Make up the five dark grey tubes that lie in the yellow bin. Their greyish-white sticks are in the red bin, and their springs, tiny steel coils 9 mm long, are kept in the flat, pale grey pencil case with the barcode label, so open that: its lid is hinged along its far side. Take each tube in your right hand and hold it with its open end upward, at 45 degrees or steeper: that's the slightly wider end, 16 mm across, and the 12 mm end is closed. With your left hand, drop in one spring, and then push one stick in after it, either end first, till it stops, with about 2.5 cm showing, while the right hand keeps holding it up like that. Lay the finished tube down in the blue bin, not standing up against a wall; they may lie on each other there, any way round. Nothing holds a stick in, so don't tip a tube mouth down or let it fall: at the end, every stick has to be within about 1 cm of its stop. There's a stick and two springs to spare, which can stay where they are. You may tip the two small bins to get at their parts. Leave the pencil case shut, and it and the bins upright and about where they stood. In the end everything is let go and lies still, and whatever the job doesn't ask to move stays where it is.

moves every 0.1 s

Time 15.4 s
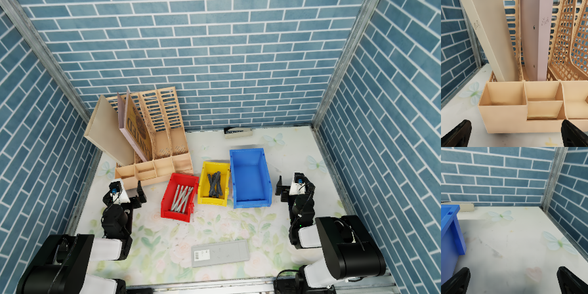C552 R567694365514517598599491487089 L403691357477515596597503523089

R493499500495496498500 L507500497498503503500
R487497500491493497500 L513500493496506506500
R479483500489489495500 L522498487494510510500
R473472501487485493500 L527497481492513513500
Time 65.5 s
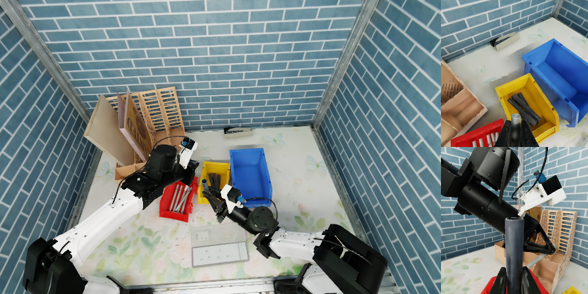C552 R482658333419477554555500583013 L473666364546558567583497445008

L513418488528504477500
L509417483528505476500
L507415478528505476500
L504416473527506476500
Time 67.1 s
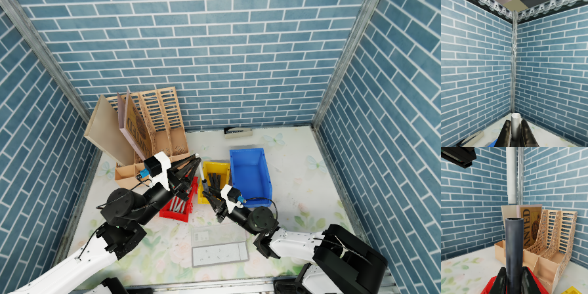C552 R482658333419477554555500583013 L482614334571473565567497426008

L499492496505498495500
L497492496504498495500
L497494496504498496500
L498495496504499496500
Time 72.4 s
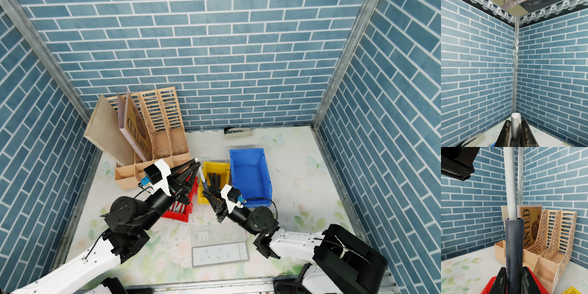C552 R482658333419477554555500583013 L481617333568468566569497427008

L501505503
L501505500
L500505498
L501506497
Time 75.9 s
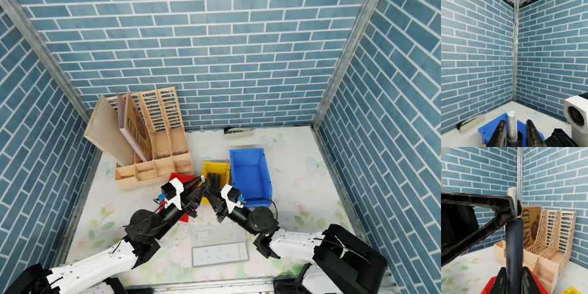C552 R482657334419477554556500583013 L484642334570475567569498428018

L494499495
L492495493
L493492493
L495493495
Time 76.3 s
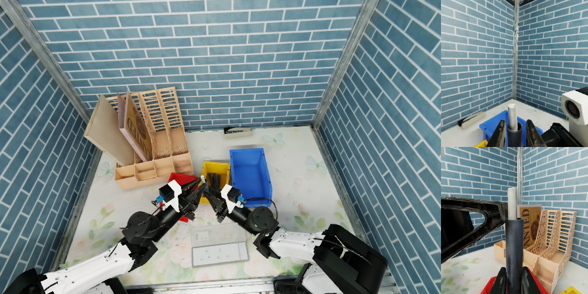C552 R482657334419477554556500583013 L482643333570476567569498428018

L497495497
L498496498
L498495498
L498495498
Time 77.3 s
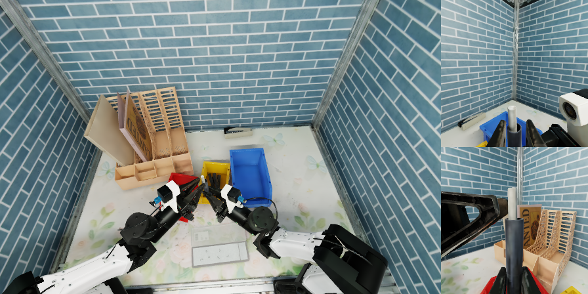C552 R482657334419478554556500583013 L481642332570475567569498428018

R496517528485507495490 L498501494500503502500
R496527537480509491490 L498504494500503504500
R497529531482508492490 L501506496500502504500
R501539534479510489490 L501511496499502507500
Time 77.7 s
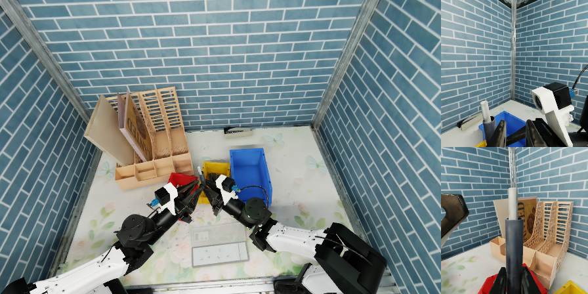C552 R480658340421485559559506581013 L481641330571475566568499427018

R502545536476511487490 L501513496499503509500
R504546541474513486490 L503511494500504510500
R507546541473515486490 L505507493501505511500
R511550537472515485490 L508511493501506513500
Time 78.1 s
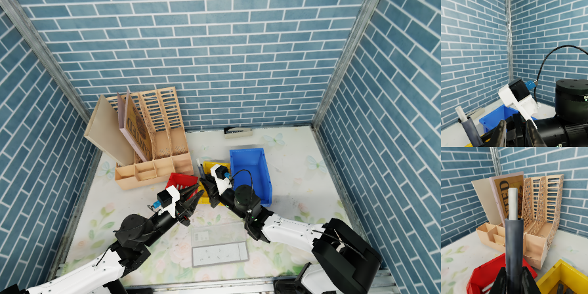C552 R479667351427508568568515572013 L481644328575482564565505424018

R515552533472516484490 L510513492501507515500
R520548529472517484490 L511512491501508515500
R523543525473517483490 L512511490501509515500
R527536521473517483490 L511509489501509514500
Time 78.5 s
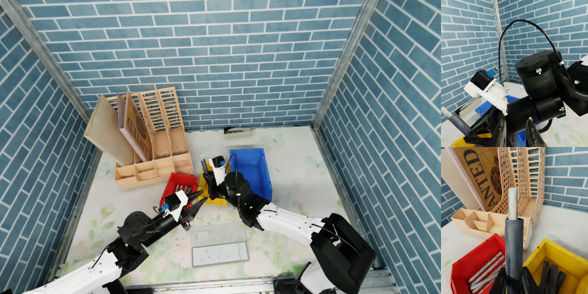C552 R481675359439533572579519558013 L484650325581495559559513420018

R531532517474517483490 L511510489501508514500
R535531513474518482490 L511511489501508514500
R538531508474518481490 L510512490501508515500
R541528504473518480490 L511513490501509515500
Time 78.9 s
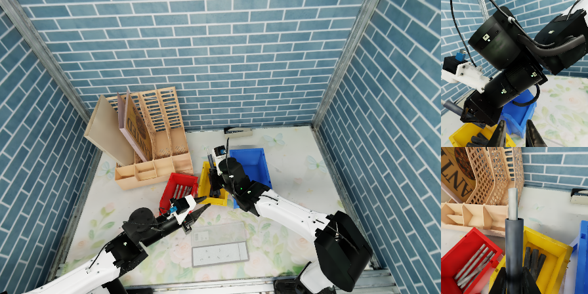C552 R488676365455553572589518542013 L486656323584508553551520416018

R544523500474518480490 L511514491501509515500
R546518497475518480490 L511514490501509515500
R547515494475518480490 L511515490500509515500
R548517490475518479490 L510514490500509515500
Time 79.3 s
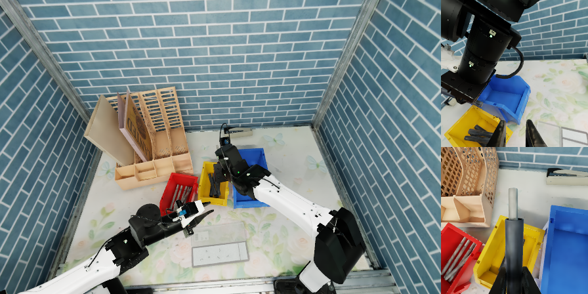C552 R496675367474571566596511526013 L488661320586522547541527413018

R550519487476518478490 L509513490501509514500
R553523483476518477490 L508514490501509514500
R555525482477518477490 L508514490500509514500
R556527482478518478490 L508514490500509514500
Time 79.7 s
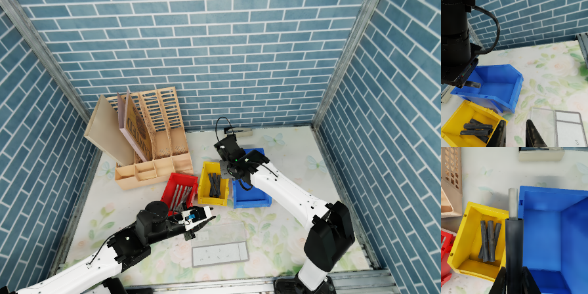C552 R507677366496584554599498511013 L489667318585534541531531410018

R555528483480518478490 L508513490500509514500
R552534482481516478490 L506512491501508513500
R548539481482514479490 L505510493501507512500
R543539481484511481490 L505508494501506510500
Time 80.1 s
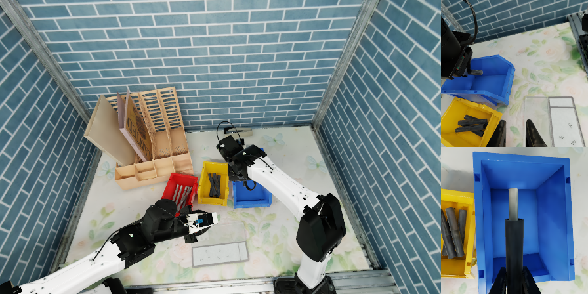C552 R518685363516590541599483499013 L491672315582546535520534408018

R537541492488509484490 L505507496500505510500
R533545503490507486490 L505508496501505510500
R528544509493505489490 L504507498501504509500
R524545513495504492490 L504508497501505510500
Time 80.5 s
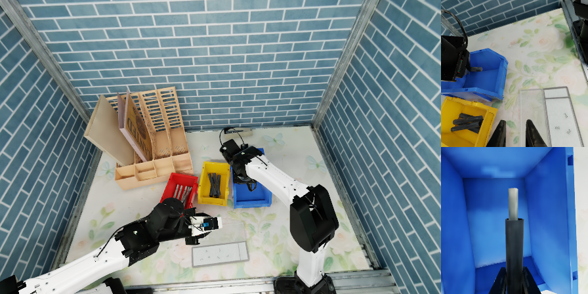C552 R524696365525591534597475494013 L491675313578554531512535407018

R520545513496502494490 L504508497501505510500
R517539512496501495490 L504505497501505509500
R518543505495500495490 L504507496501505510500
R520546498495500495490 L504510495500506511500
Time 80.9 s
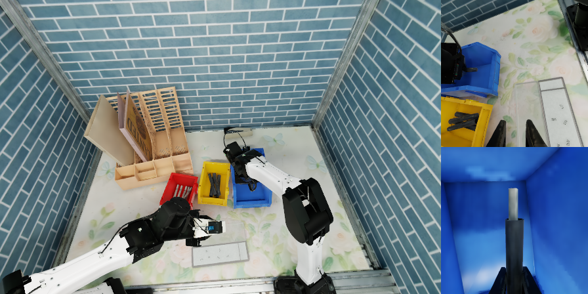C552 R527706370526590533596474493013 L492679312574562527504536407018

R520546493494500495490 L504512494500507513500
R518543492494500495490 L503514494500507514500
R514533494494500495490 L503514493500507514500
R512524493495500496490 L502514493500507514500
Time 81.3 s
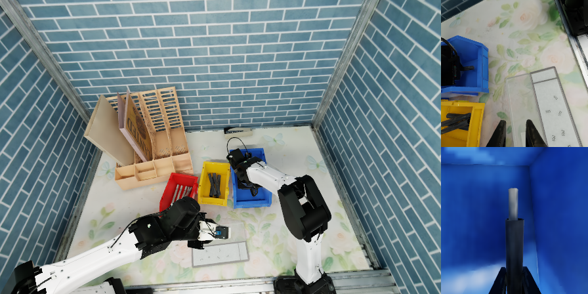C552 R530716370528591532596473494013 L493684310567572521492535407018

R511517493495500496490 L502514493500507515500
R512514491495501495490 L501514494500507515500
R512513490494501495514 L501515494500507515500
R512513490494501495511 L499516493500508515500
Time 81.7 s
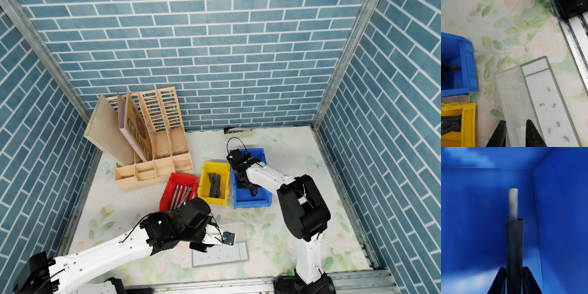C552 R529716370527590533596474494019 L494688308557581516480532407018

R509499489495501496509 L499516493500508515500
R504484490496501496500 L499515493500508515500
R501469490497501496500 L499515493500507515500
R498455493499502496500 L499515493500507515500
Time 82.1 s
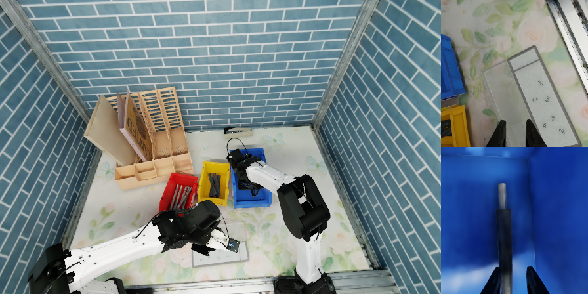C552 R531715369530591529595471495024 L494694305546588512469528409018

R496447490501502497500 L498515493500507515500
R494442484 L498515494499507515500
R497453482 L498511495499505511500
R498455478500502498500 L498510496499505511500
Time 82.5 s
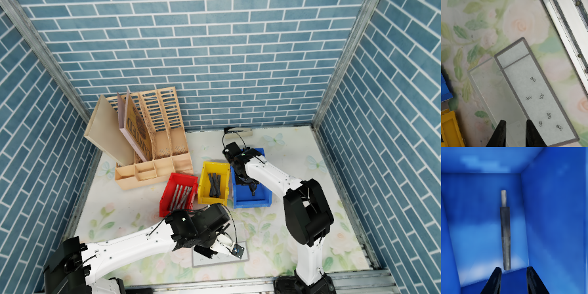C552 R528702367530591531595471494024 L494698304536593509460524411018

R499457474499502498500 L497510495499505511500
R498457473 L499510495499505511500
R487455480499502502500 L498512494499506512500
R479456485498503505500 L497514493499507514500
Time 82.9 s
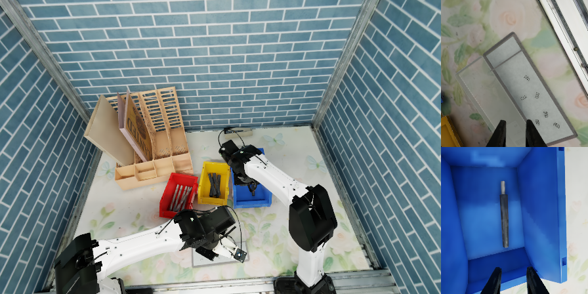C552 R525691362529591530596472494024 L494701302527596507453519414018

R482467490498503504500 L497510495499505511500
R477479491497503505500 L497510495499505511500
R472491491495503505500 L496510495499504511500
R466491495497503507500 L497510495499505511500
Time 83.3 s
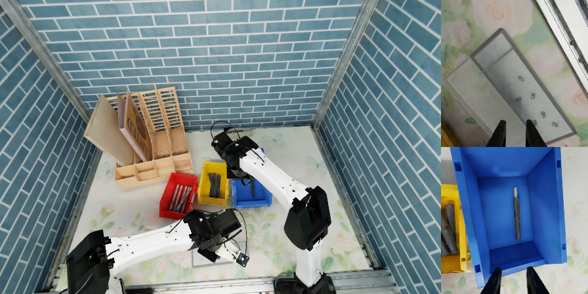C552 R516683362523592531597479492024 L494704301519598505448515416018

R460493496498503509500 L497511494499505511500
R458495496498504510500 L495512493498505511500
R459499496497504509500 L495511494498504511500
R460511497497503508500 L495510494498504510500
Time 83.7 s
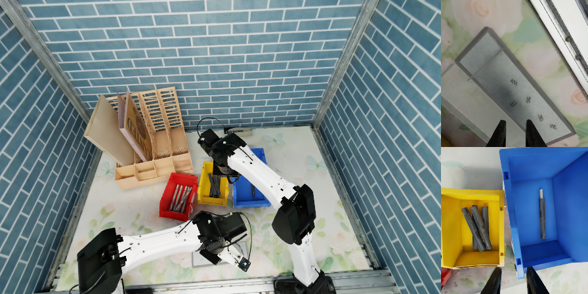C552 R503681363514594531599489490024 L494707300512599504443510419018

R463519496498503508500 L494509495499503510500
R464524497499503508500 L494507495499503509500
R472518499500502507500 L495506496499502508500
R478522498499502505500 L496505496498502507500
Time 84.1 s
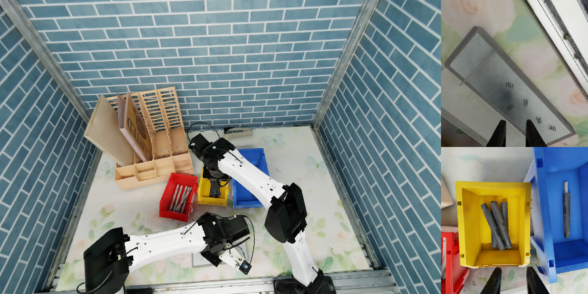C552 R493687363508595530599496489024 L494709299507600504440508420018

R484524497498502504500 L496505497498501506500
R486525497498501503500 L496504496498501505500
R486524496498501502500 L496504496498501505500
R487520496 L496504496498501505500
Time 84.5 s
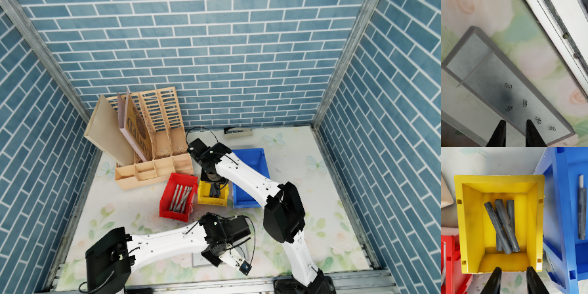C552 R491693363505595530599498487024 L494709299506600504440507421018

R488516496498501502500 L496504497498501506500
R491514496 L496504497498501505500
R493514496 L497503497498501505500
R494515495 L497503497499501504500
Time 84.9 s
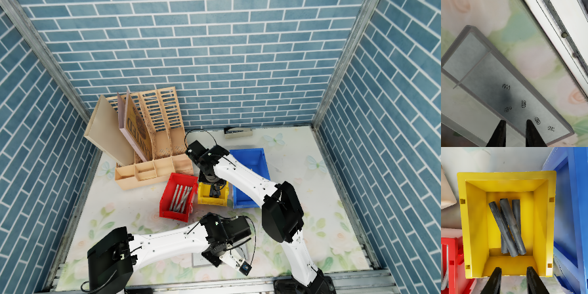C552 R489695363504595530599500487024 L494710298504600503439505421018

R494516494497500499500 L497502498499501504500
R494514494497499499500 L497502498
R495511494
R497508494
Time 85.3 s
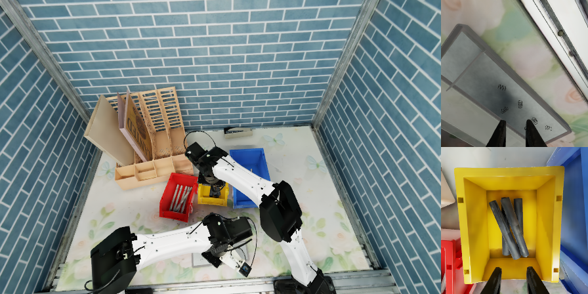C552 R488698363503596529599500487024 L493710298501600502438502421018

R498507494
R498507493
R498506494
R499504496
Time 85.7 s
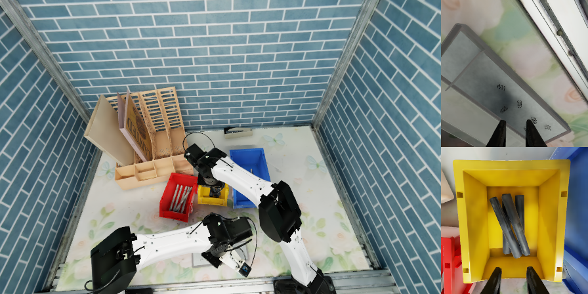C552 R487699362504596528599500488024 L493710298501600502438502421018

R500502498
R502501499
R502500499
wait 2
R502497506500497500500 L501504500500499499500
R502495512501494499500 L501508500500498498500
R503498519500487497500 L499513499
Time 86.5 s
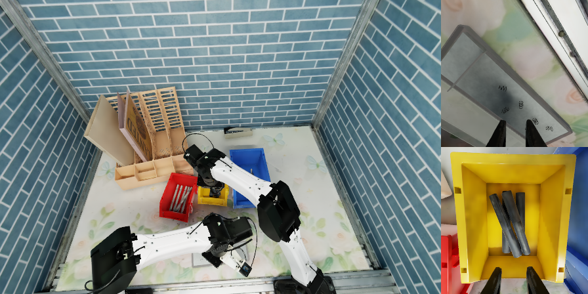C552 R487700362504596527600498491024 L493711298502600503438503421018

R504501524499481496500 L495518498500498500500
R506503530499479496500 L494517497
R507504532499478496500 L495513498
R501506531501480497495 L497509498
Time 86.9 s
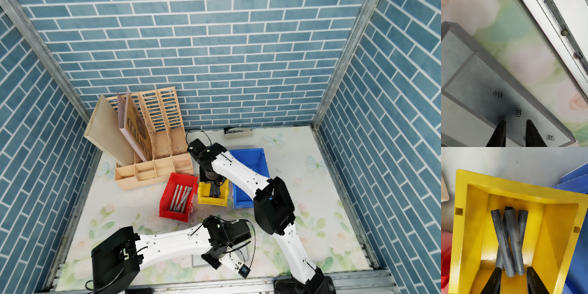C552 R488703368504597525600494506024 L492714297502600502438503421018

R496507528502483499495 L497507499
R495503520503488500500 L496506499
R496505514503492501500 L495506498
R498504511503495501500 L495506498499498502500
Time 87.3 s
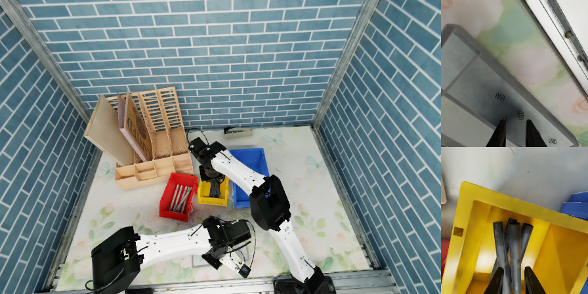C552 R487707372504597524598491518020 L493715298503600503439504421018

R500507509502497501500 L495505498
R502510507 L498503499
R502510506 L498502499
R502509507
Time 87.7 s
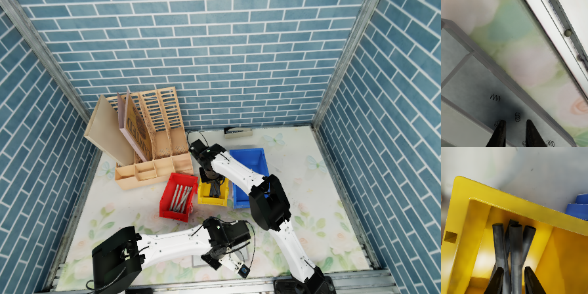C552 R487710372504597524597491520020 L492716297502600502440503420018

R502508508
R502507508501499501500
R502506507
R502503508
